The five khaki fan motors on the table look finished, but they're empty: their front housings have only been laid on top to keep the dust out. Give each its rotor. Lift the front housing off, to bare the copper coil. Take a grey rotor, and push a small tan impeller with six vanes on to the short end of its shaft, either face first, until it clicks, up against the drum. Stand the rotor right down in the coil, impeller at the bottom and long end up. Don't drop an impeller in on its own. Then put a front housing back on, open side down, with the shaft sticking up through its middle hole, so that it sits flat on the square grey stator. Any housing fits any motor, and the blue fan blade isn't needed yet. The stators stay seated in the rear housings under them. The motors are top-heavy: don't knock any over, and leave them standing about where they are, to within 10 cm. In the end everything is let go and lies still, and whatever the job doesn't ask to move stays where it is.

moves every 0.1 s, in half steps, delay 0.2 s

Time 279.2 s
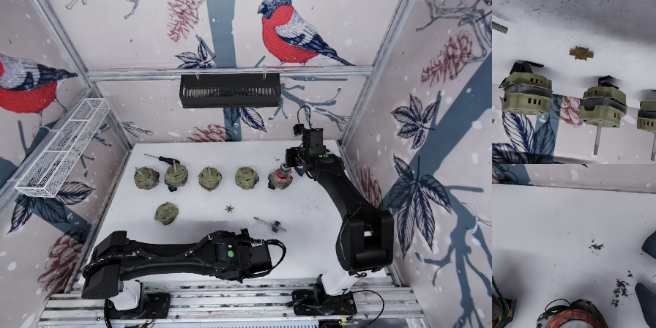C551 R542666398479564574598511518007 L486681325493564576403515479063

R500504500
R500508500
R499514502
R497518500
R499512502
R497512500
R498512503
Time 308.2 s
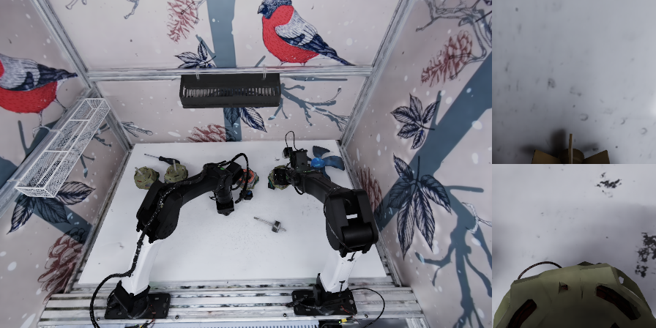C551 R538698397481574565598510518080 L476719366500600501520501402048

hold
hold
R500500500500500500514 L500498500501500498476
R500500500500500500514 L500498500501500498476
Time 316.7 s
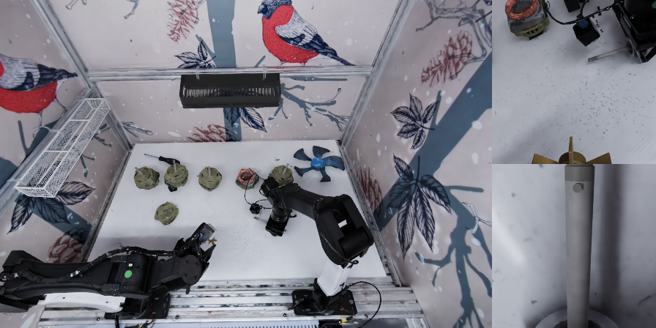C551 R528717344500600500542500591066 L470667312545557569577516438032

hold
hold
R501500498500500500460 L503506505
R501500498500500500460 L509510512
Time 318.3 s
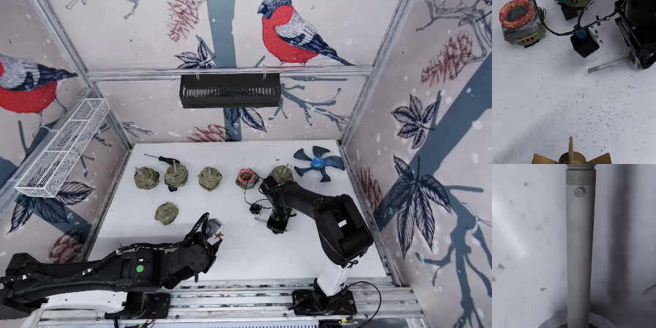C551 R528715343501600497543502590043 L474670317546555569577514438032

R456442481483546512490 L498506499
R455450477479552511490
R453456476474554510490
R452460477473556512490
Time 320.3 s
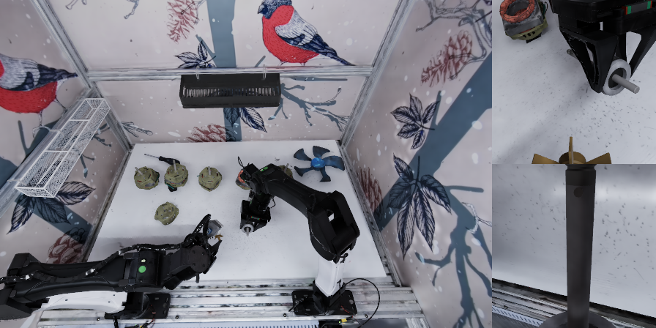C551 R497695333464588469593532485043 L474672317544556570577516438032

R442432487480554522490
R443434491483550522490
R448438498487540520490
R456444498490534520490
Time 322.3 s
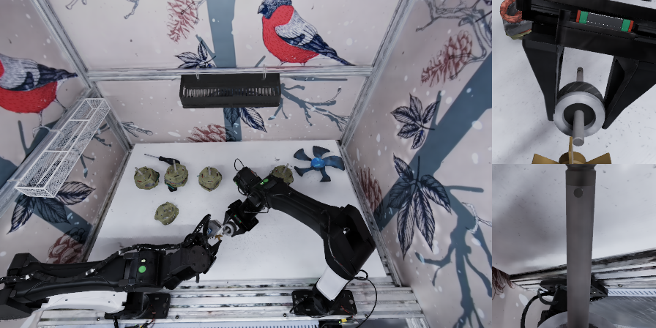C551 R482684328440577477565530430043 L474672317544556570577516438032

R496496505
R499502504
R500506503
R502506501
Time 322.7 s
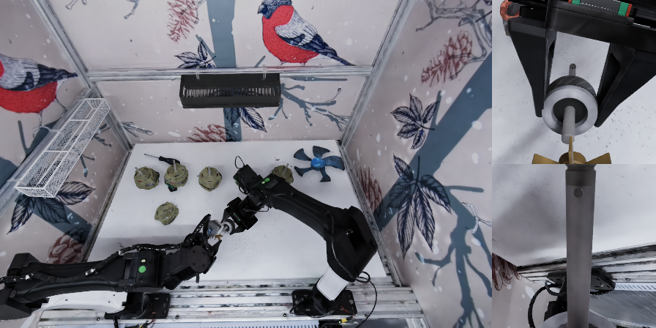C551 R481682329438575478564533431043 L474672317544556570577516438032

R502506501
R502506501
R502506501
R502506501
R502506501
R502506501
R500504500
R500506500
R500504500
R502504501
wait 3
L500504503
L501508506
L503514510
L504514511
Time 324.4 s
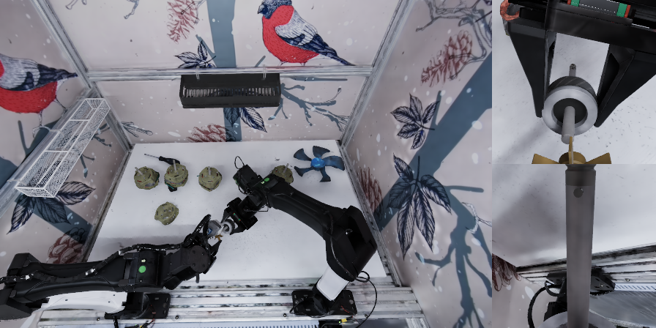C551 R481682329438575478564533431043 L474672317544556570577516438032

L506510512
L513508510
L515508510
L517508508
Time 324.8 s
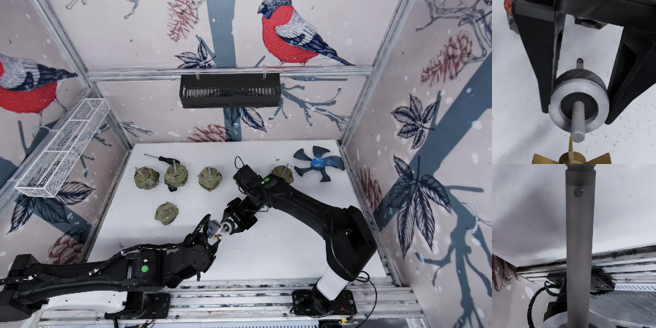C551 R481682329438575478564533431043 L473675319542557571578517440032

L517510508
L516506505
L515504504
L513502500
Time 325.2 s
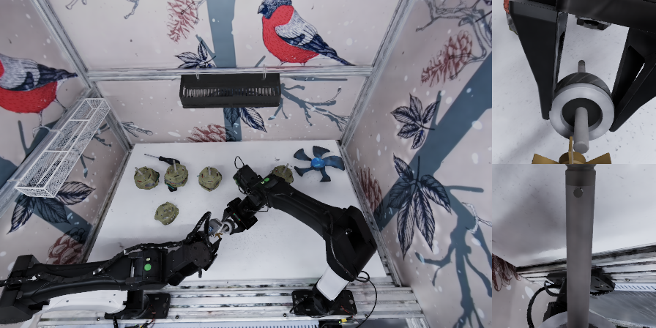C551 R481682329438575478564533431043 L473676320542556571578517440032

L511502499
L511502499
L510502500
L508500499
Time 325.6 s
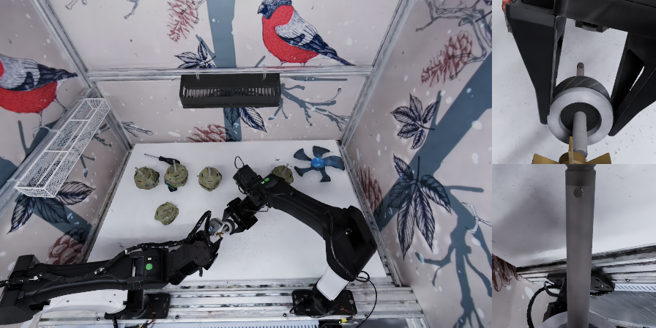C551 R481682329438575478564533431043 L474676321543556571578517439032

L506500499
hold
hold
hold
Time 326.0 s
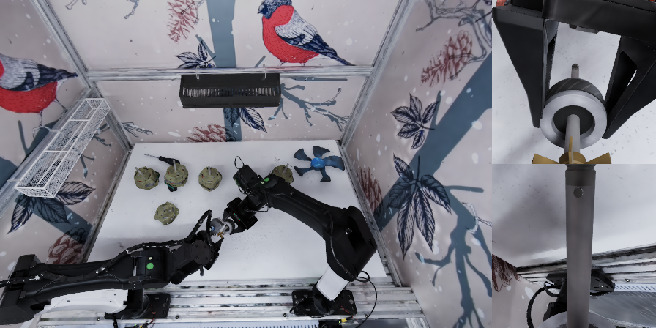C551 R481682329438575478564533431043 L475677321544556570577516438032

hold
hold
L497498500
L496496499
L497498500
L498500503
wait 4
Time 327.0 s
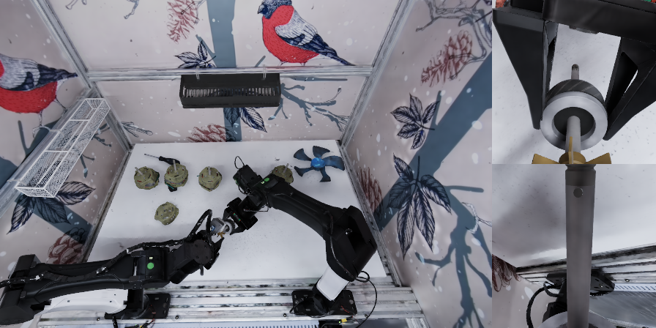C551 R481682329438575478564533431043 L475677321544556570577516438032

L502504504
L503508505
L505510509
L509510512
L509510512
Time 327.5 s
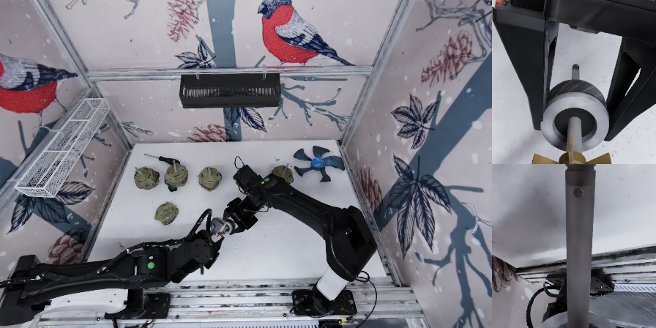C551 R481682329438576478564533431043 L475677321545556569577516438032

R497496495 L510512513
R493494492 L510512513
R493494489496496505490 L510512513
R490490487495494506490 L512512514
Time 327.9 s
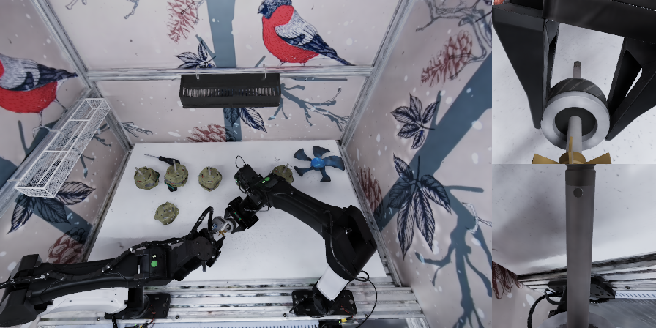C551 R482683331440577481564532430043 L476679323545556570577516438032

R490488484497494508490 L513514516
R486486482495494509490 L513512516
R486486482497494508490 L513512513
R498492496 L510504513
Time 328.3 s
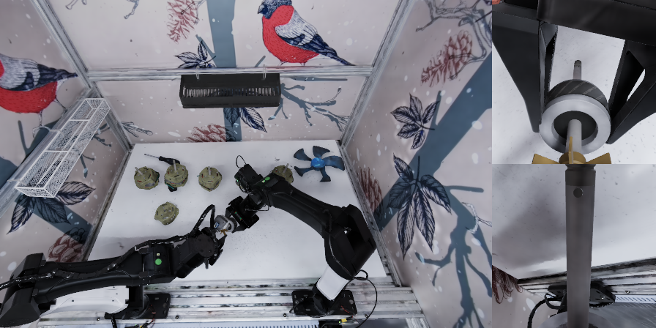C551 R482684330440577480564532430043 L477681325544557569577516438032

R502494501 L509502512
R503496502 L508500509
R502496501 L505500507
R500494500 L506498505
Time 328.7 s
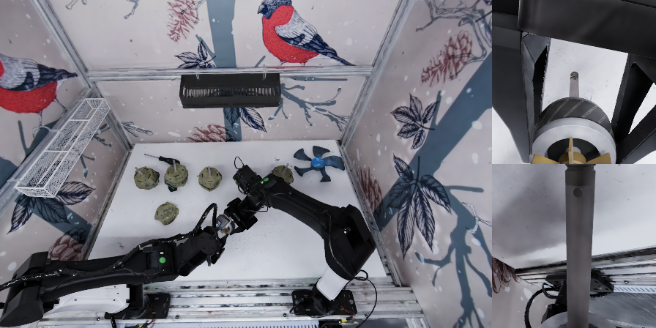C551 R481683329438576478565532431043 L478682326544557569576516437032

R501494498 L506498505
R501494498 L505498504
R498494499 L505498504
R498494499 L505498504
R498494499 L502496504
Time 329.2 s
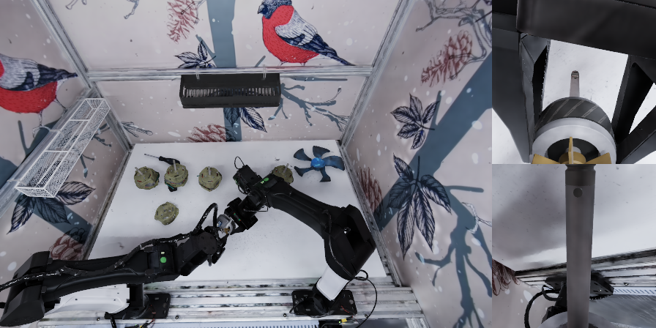C551 R481683329439576478565532431043 L478682326544557569576516437032

R497494498 L503496502
R497494498
R497494498
R497494495
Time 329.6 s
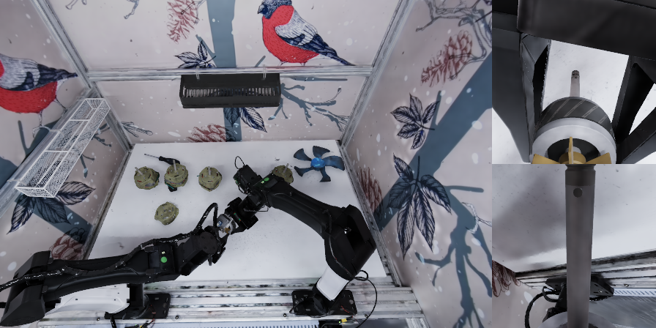C551 R482683330439577479564532431043 L479682326544557569576516438032

R497494498 L501496498
R497494498 L501494496
R495494496 L498494493
R495494496 L497492490
R495494496 L498492493500500500514
R495494496 L497492495500500500511
R497496498 L497492495500500500507
L498492493
L498492493
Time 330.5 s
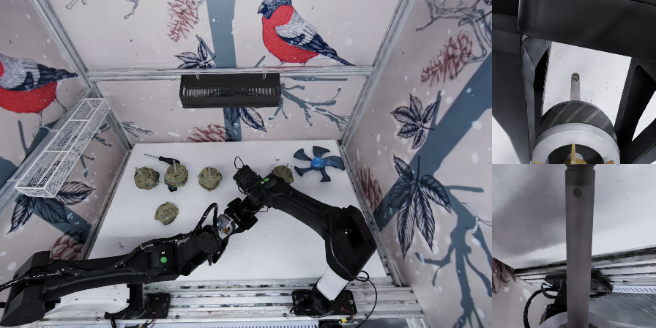C551 R481683329439576478565532431043 L479682326544557569577516438042

L497492495
L498494496
R501502506 L497496498
R502504507 L494492495
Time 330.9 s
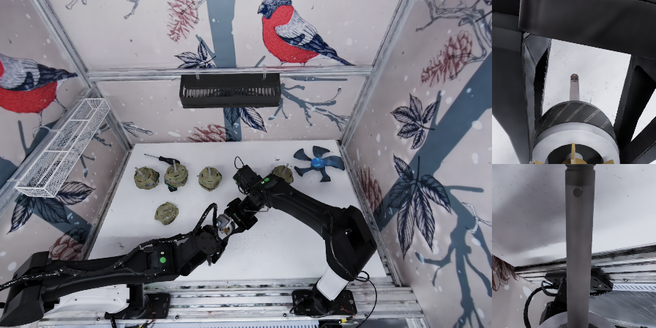C551 R481682328438575477565533431043 L478682326545557569576516437042

R502504507 L492486491
R503506505506500499490 L485478480
R506508505510498500490 L480470474
R509510502518494504490 L473468476494500498500
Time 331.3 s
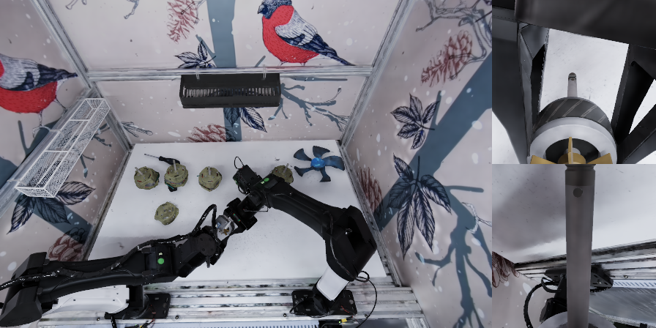C551 R480682328437574477565533431043 L478681325545557569576516437042

R514516496525488504490 L470470484487500497500
R519524492532482505490 L474482497477504494500
R520528490539476508490 L482494504465508493500
R519530492545474510490 L491506511456514491500
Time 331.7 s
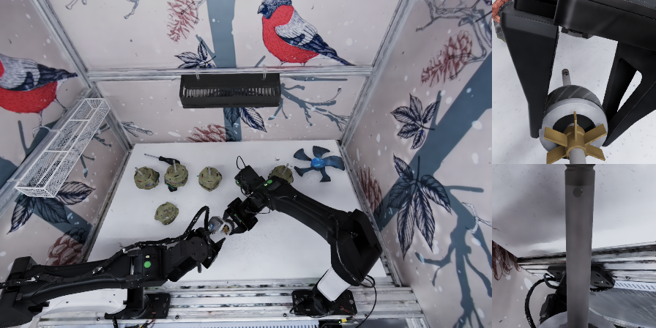C551 R481680327435573480565541436043 L475674321548556567576512436042

R517530495550472511490 L503508510452522487500
R514526498553470511490 L512508504447528483489
R514524501556470513490 L518508499445534482489
R514524501556470513490 L522508495446538481494
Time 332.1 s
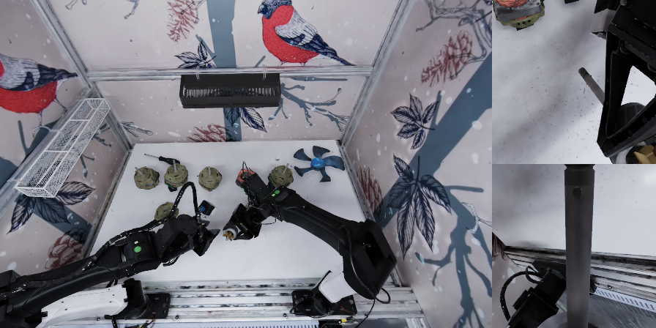C551 R484682324432571484569555453043 L471673327551564557577495436040

R514524501556472513490 L521506493448540479500
R512524504556472513490 L521502493447538476500
R512522504557472515490 L521498493447538476500
R513522506557472515490 L519496492447538473500
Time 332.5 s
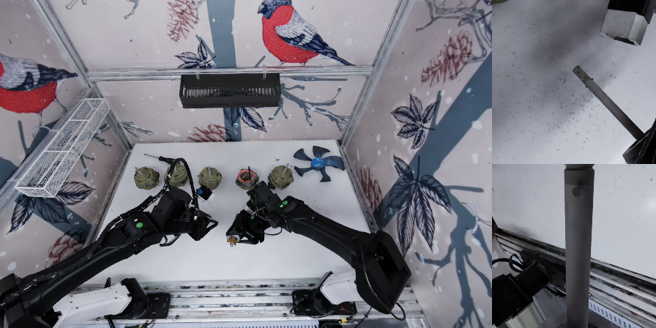C551 R486684321428568489569569477043 L470674332561571536571472435032

R512520507556472516490 L516494492447536473500
R512518507558472517490 L513492493445534472500
R509516505556472519490 L513490493447534471500
R510514503556472519490 L511488493447532471500
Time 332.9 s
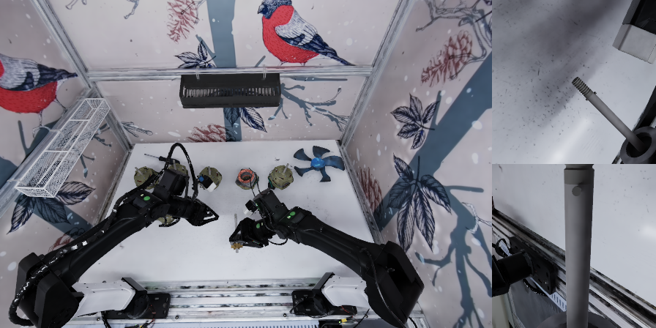C551 R488686318424564494564577504043 L471674337570571511561450438032

R509512502556470519490 L508488493445530469500
R508510503552474518490 L507486491445528469500
R505510504548476517490 L507484491444526468500
R503508505539480513490 L517488478448522472500
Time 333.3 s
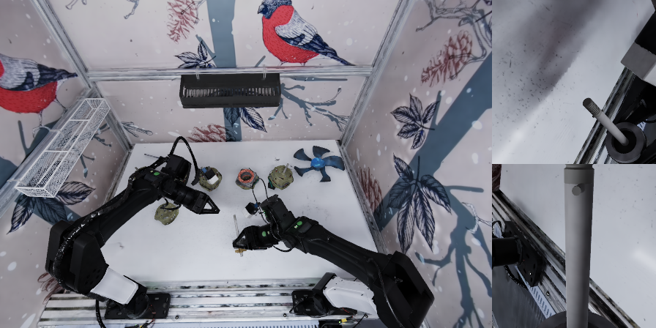C551 R490687316419559497555578530043 L472674342576564487549431447032

R501506508533486510490 L526492470454518474500
R500504510522490507490 L523490465465512480500
R500508510516496505490 L524490473474508482500
R501510511510498503490 L526490477481504485500
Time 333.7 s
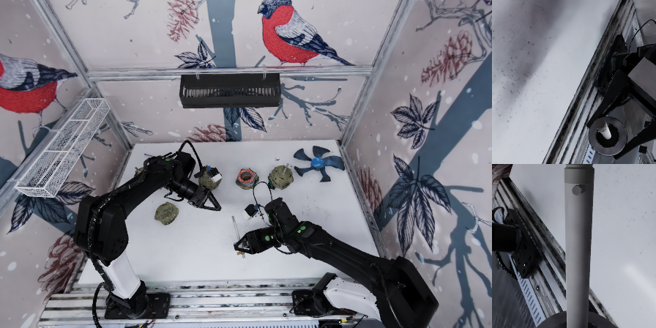C551 R491687315416554497547575546043 L474676343579553469539418458032

R501510511509500502490 L526494480484504485500
R503512510509500502490 L525500484484502488500
R501510508507500501490 L521502486483500489500
R501508506 L521506486482498491500
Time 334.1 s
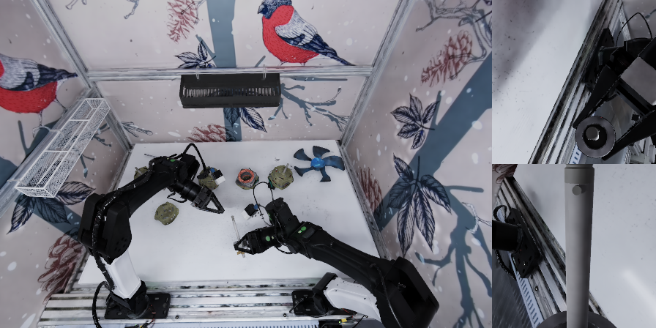C551 R491687316415553498545574550043 L477675341579550464535416459032

R501504506 L521510483483498492500
R499504504 L518508484483500492500
R502506501 L511502486485500490500
R500508500 L507498488486500492500
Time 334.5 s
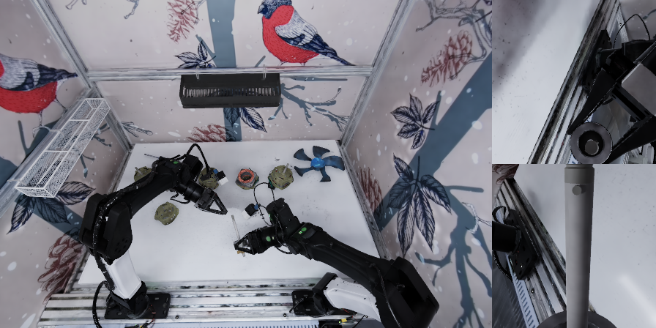C551 R491687316415552499544573552043 L479676340579549464534415460032

R501506498 L506498489486498492500
R500504500 L504498488486498492500
L504498488486500492500
L503496490488500493500
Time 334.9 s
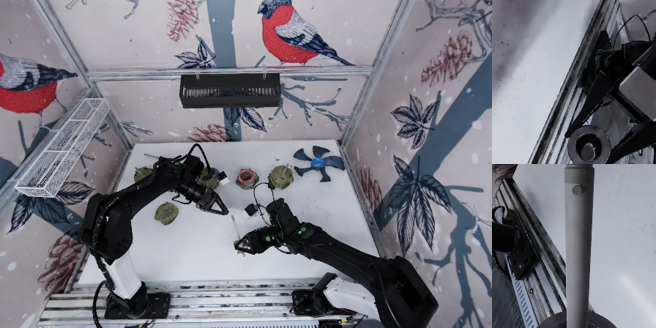C551 R491688317415552499544573552043 L480676340580548464534415461032

L503496492491500495500
L501500493492500497500
L499504494494500501500
L498506496
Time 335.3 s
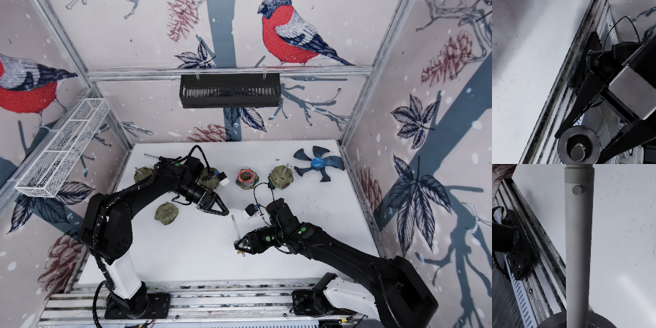C551 R491688317415553499544573552043 L481675339582544462531412464032

L498504499
L500504500
hold
hold
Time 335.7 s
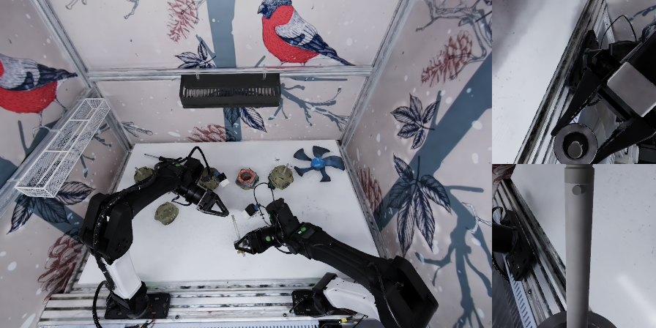C551 R491688317415553499545573552043 L481676338582543462531411465032

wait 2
L511506493500502500500
L520510488497502500500
L525512484
L522510492
L518504499
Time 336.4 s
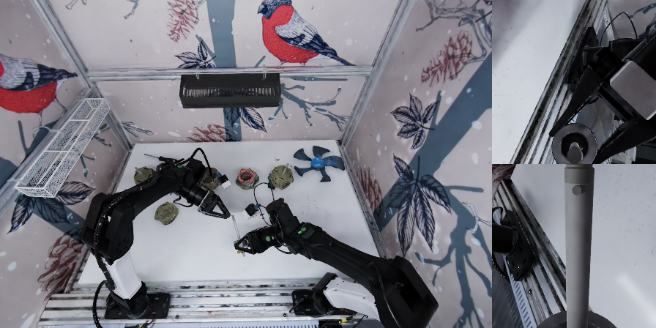C551 R491688317415553499545573552043 L482677336581543459531411467032

L516500502504500495500
L517498501507500495500
L518498499507500495500
L520502498504500495500
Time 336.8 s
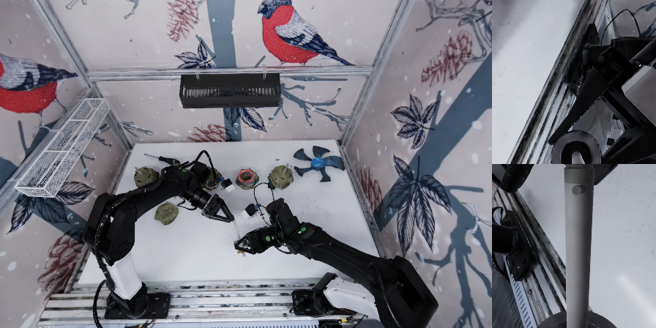C551 R491688317415553499545573552043 L485679335580543458532410469032

L516498500507500495500
L510494503507498495500
L506490505507498495500
L503488505507498495500
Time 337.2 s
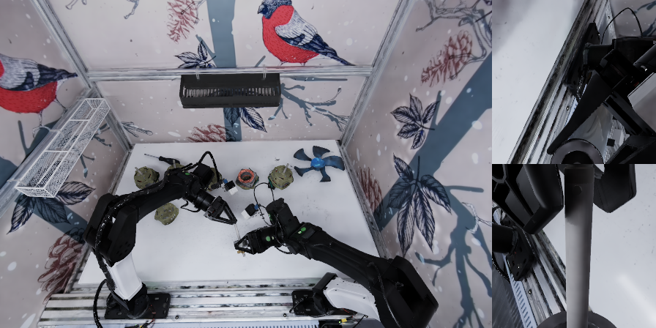C551 R491688317415553499545573552043 L487681333580543458532410469032

L503486505508500493500
L502486504508500493500
L502486504507500495500
L502486501505500497500
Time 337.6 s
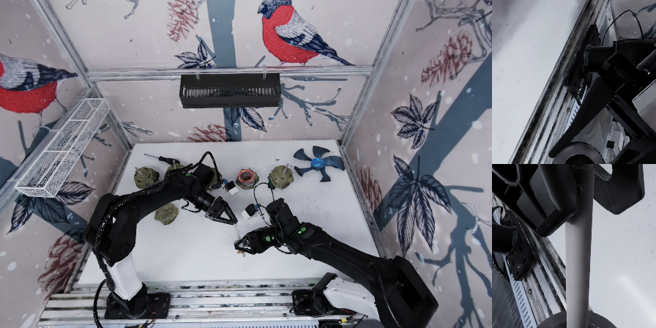C551 R491688317415553499545573551043 L488681334580543458532410470032

L500488500
L500490500
L500496500
hold
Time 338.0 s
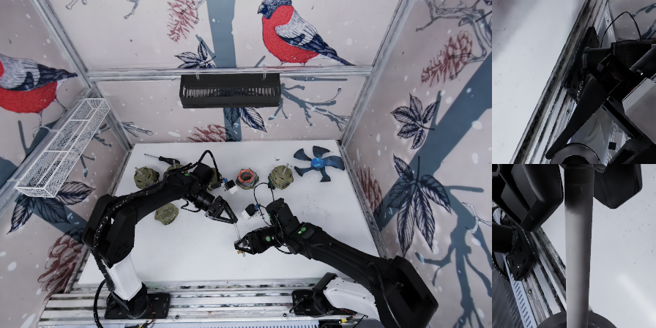C551 R491688317415553499545573551043 L488680334581543459531411468032

hold
hold
L500500500500500500468
L500500500500500500468
L502500501500500500488
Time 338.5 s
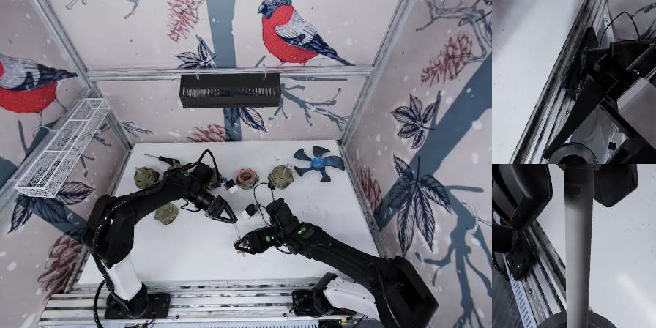C551 R491688317415553499545573551043 L488679334581543459531411467022

L500500500500500500493
L500500500500500500493
L500500500500500500493
R500500500500500500522
R500500500500500500522
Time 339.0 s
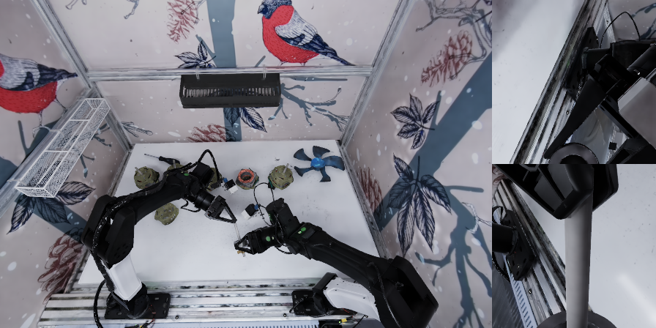C551 R491688317415553499545573551043 L488680334581543459531411467008

R500500500500500500519
R504506498
R505510494
R505510494
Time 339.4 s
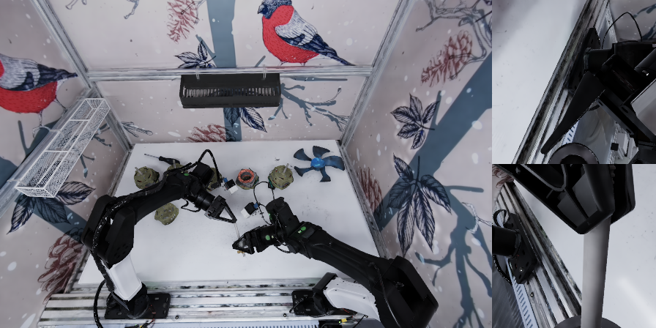C551 R491687317414552500544573553064 L488680334581543460531411467008

R505510494
R505510497
R524500496 L494500501
R542488495 L488502503
R558476495 L470496502506496502493
R560464491 L456490498511494506493
R540472488498494499500 L437478499520490510493
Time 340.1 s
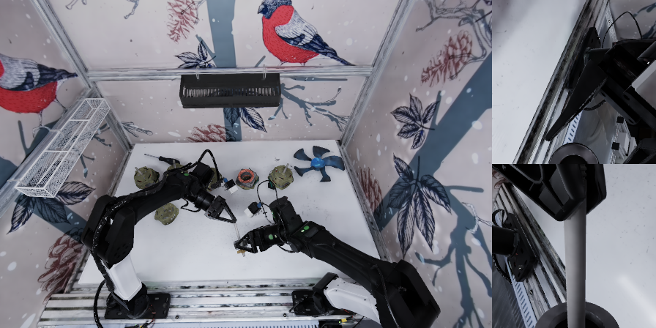C551 R494686318415552501546573550064 L488680334581543460531411466008

R521488483498492499500 L432464500530488514493
R506500482497492498500 L433462504539484518493
R503500487498494499500 L437470509541482522493
R502498491 L448484518544482525493
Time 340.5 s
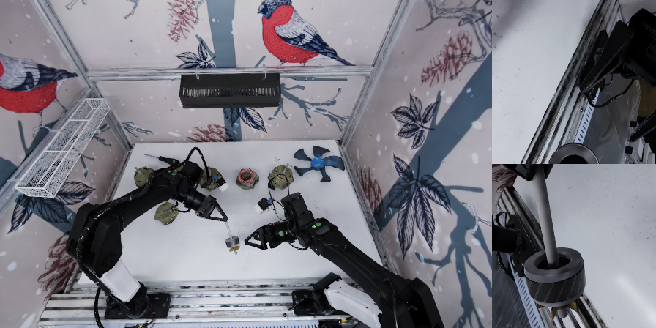C551 R501682319415552502546573550064 L479676334581550469536416459008

R501496493 L454494530545480528493
R501496496 L468500544545478528493
R498494499 L479496559547476527493
R499496502 L498490580549476526493
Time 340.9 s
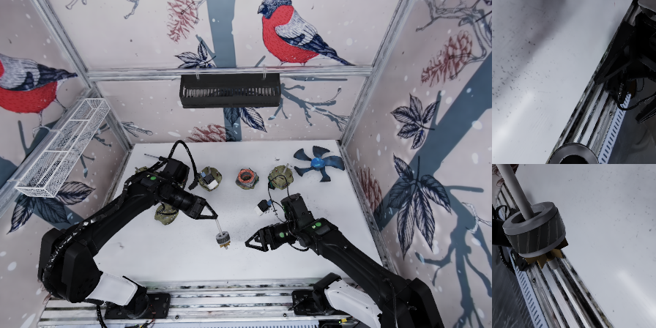C551 R501683317415553500546574550064 L472671334577562487546430445008

R499496502 L513482597551474522493
L516478589543478516493
L525468604543480513493
L532466614541480512493
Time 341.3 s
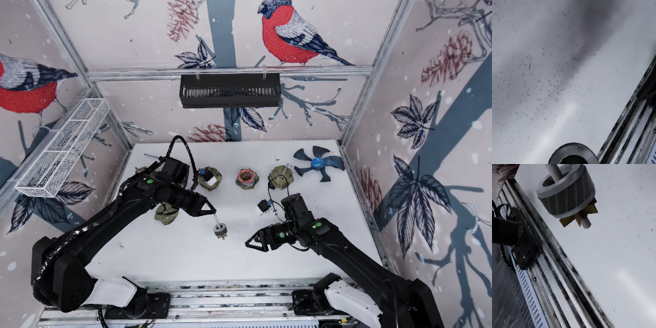C551 R501683317415553499545573551064 L471671340569572504559447438008

L541466622543480513493
L530470598537482509493
L529466599538482507493
L529464605539480508493
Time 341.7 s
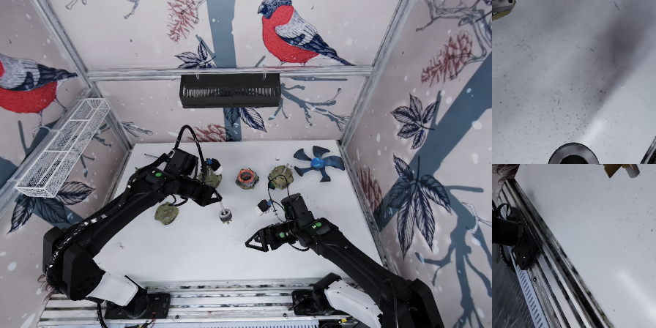C551 R501683317415553499545573551064 L476669351564575517565460435008

L539458618542480508493
L545456624545480508493
L543452626547478509493
L534454608542480505493
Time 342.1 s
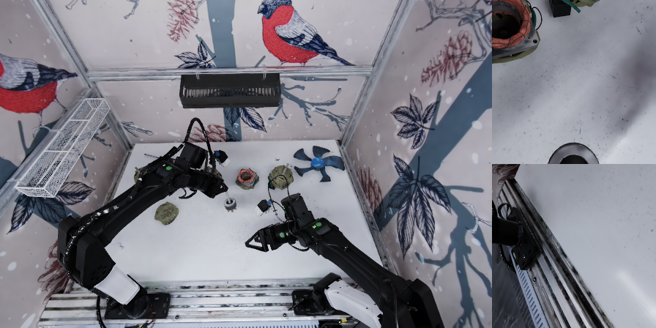C551 R501683317415553499545573551064 L481668361559576527569470434008

L531454606539480505493
L531454609539482505493
L535454614539482505493
L533458607538482504493
